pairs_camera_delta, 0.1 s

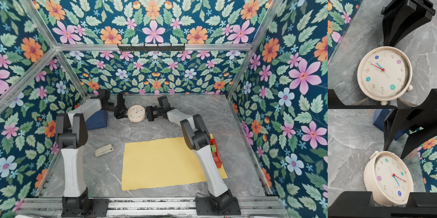R -117 29 981, -88 12 46, -15 -99 -2, 14. L -259 30 960, 74 18 65, 18 88 -44, 53. Camera 806, 0 -63 -78

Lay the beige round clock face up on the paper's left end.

R: position x=-21 y=+3 z=-1 rotation rx=+0.4 ry=-1.1 rz=+0.2 grip=+1 | L: position x=+18 y=+15 z=+14 rotation rx=-1.0 ry=-0.1 rz=+0.1 grip=+1
